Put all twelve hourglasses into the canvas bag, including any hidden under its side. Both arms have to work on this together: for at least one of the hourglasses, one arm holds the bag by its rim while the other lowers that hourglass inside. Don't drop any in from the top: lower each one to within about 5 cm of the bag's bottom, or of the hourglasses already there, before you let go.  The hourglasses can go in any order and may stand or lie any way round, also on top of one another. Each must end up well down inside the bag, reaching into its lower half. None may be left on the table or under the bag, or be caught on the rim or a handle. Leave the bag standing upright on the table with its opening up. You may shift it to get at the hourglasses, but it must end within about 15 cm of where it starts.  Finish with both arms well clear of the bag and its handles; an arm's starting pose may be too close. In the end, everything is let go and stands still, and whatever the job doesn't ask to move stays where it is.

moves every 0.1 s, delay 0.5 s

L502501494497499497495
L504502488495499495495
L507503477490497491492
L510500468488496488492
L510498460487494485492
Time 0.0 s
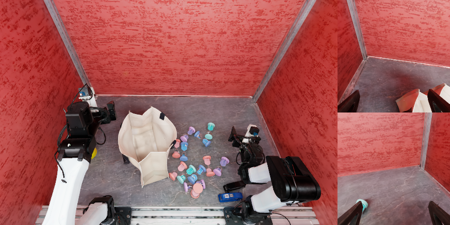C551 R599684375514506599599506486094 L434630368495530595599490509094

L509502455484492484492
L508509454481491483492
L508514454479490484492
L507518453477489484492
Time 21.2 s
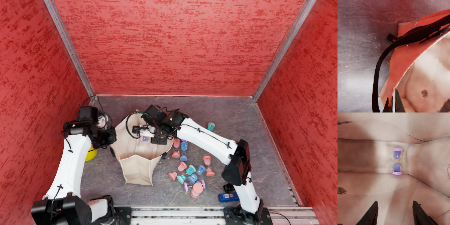C551 R488673357475590537502463593049 L442672352526588541592465519002

R537487462501491488500
R535493463501492488500
R533497462501492488500
R531500463501492488500
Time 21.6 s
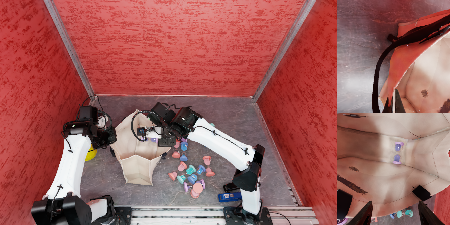C551 R496661349477589538495460591065 L442672352526588541592465519002

R530502465500492488500
R528506466500493488500
R528510467499493488500
R526510469499494488500
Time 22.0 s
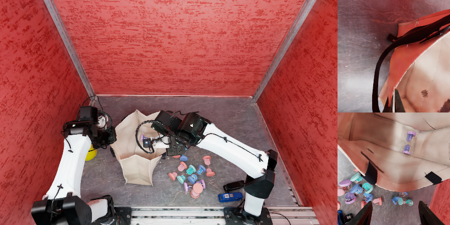C551 R505660337485592536483462591065 L442672352526588541592465519002

R526512470498495488500
R525513470498496488500
R525514471497497488500
R526516472497497486500
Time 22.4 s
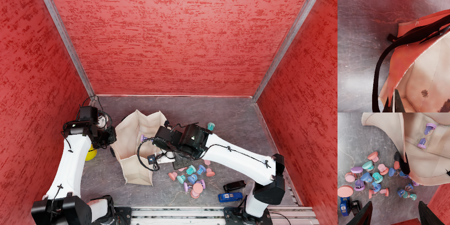C551 R511665326495594533471467590065 L442672352526588541592465519002

R526518473496498486500
R525519474496498485500
R525521476495499483500
R524522478494500482500
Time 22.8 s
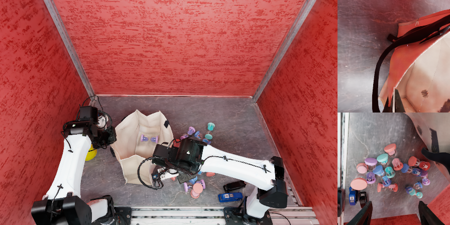C551 R517673317507595530460475588065 L442672352526588541592465519002

R523522480493501482500
R520513485495501486500
R518509490496501489500
R518507494497502491500
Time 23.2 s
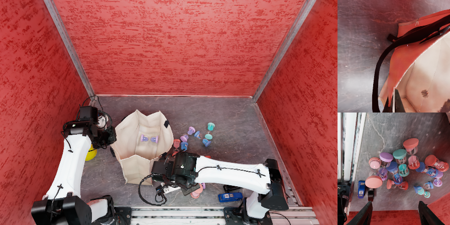C551 R522680309519594527455484588065 L442672352526588541592465519002

R518508496497502490500
R516508497497501491500
R514506498497501493500
R513505497497501494500
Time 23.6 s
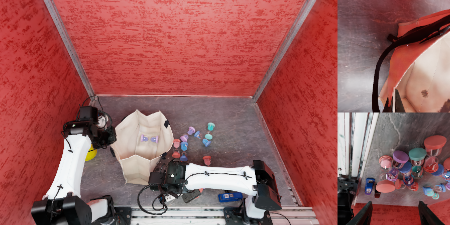C551 R526688305532592523454494588065 L442672352526588541592465519002

R512504498498501494500
R511504498498501494500
R511504499498501494500
R510501499498501495500
